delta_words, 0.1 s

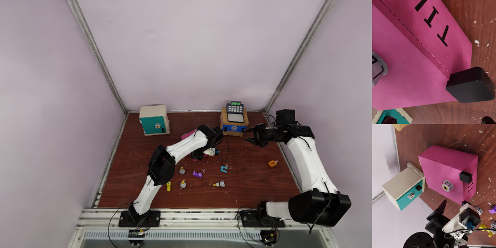R 293 610 436, -60 65 47, 17 67 -72, 30. L 34 762 436, -29 91 30, -19 25 -95, 70. Camera 873, -1 77 64, 100 2 0

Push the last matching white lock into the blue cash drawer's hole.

R right 0 close 1 L left 23 up 22 near 19 ccw 23 tipright 11 close 2
